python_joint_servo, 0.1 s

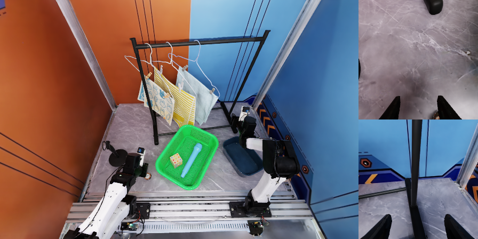R joints -3 104 49 41 4 1, 505 -337 155, 97 -11 -21, -12 -99 -1, 68. L joints -11 44 18 -27 -5 1, 221 268 51, 61 -6 -79, -17 -98 -7, 49. Camera -129 54 877, 64 -1 -77, -1 -100 0
right.servo_j([-0.044, 1.815, 0.859, 0.724, 0.063, 0.024])
right.gripper.move(0.068)
left.servo_j([-0.185, 0.762, 0.321, -0.479, -0.083, 0.023])
left.gripper.move(0.049)

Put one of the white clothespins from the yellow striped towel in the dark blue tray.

right.servo_j([-0.055, 1.940, 1.025, 0.750, 0.027, 0.009])
right.gripper.move(0.060)
left.servo_j([-0.135, 0.837, 0.323, -0.256, -0.088, 0.052])
left.gripper.move(0.048)
